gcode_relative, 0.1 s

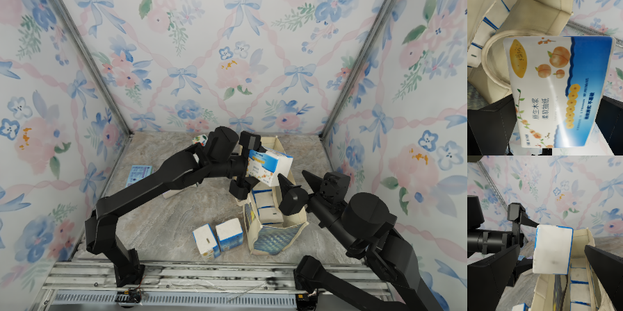R 168 -202 433, 87 48 -13, 40 -84 -38, 86. L 235 -134 385, 37 -81 -45, 58 -17 80, 72. Camera -126 -51 867, 63 1 -77, 3 -100 1

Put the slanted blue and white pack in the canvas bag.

T1 G91 G1 X0.1 Y-0.8 Z0.0 A0.0 B0.0 C0.0 S85.7
T2 G91 G1 X0.3 Y-1.7 Z0.8 A-0.6 B0.5 C0.5 S31.3
